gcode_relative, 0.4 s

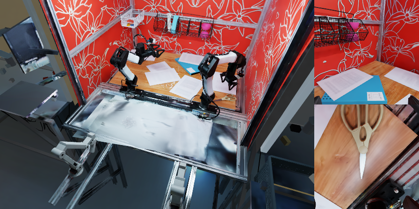R 146 -430 153, -1 0 -100, -82 -57 0, 95. L 301 146 281, 67 -73 14, -74 -67 2, 95. Camera -1101 -305 1031, 68 24 -69, 33 -95 0

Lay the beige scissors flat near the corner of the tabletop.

M2
